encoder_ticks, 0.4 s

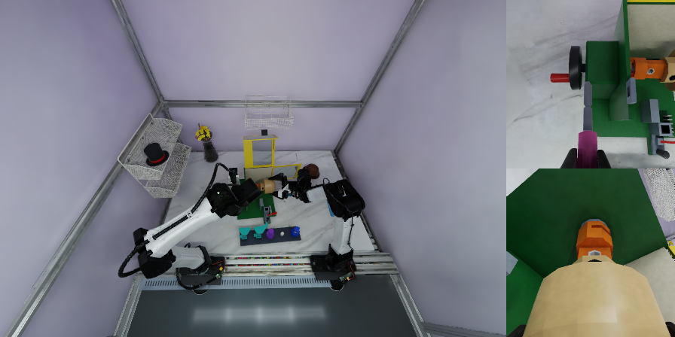R joints 17 116 51 49 -67 -73, 363 -31 123, 9 99 -11, 54 4 84, 82. L joints -57 74 84 -78 -37 -56, 224 145 280, 66 8 -75, 10 -99 -1, 12. Camera -126 80 892, 62 -2 -78, -2 -100 1
2238,3362,2623,2610,1284,1222,82,1398,2891,2999,1155,1624,1414,12

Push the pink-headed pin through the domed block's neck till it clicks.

2241,3370,2631,2613,1286,1227,42,1398,2891,2999,1155,1624,1414,0
